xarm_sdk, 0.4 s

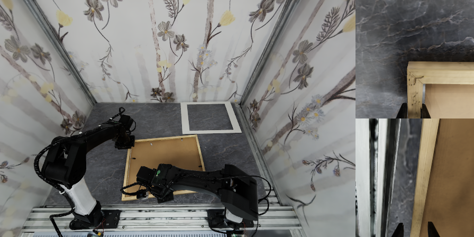R 95 -5 59, -1 3 -100, 98 21 0, 23. L 355 227 28, 13 2 -99, 10 -100 0, 13. Camera -60 -60 803, 64 -1 -77, -1 -100 1
right.set_servo_cartesian([94.8, -4.8, 59.3, -179.8, -1.5, 101.8])
right.set_gripper_position(205)
left.set_servo_cartesian([355.1, 226.6, 28.4, -179.7, -7.3, 5.6])
left.set_gripper_position(118)

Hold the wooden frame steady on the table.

right.set_servo_cartesian([100.4, -16.4, 53.9, -182.2, -3.6, 97.1])
right.set_gripper_position(278)
left.set_servo_cartesian([355.6, 224.2, 28.6, -179.7, -7.6, 5.0])
left.set_gripper_position(0)
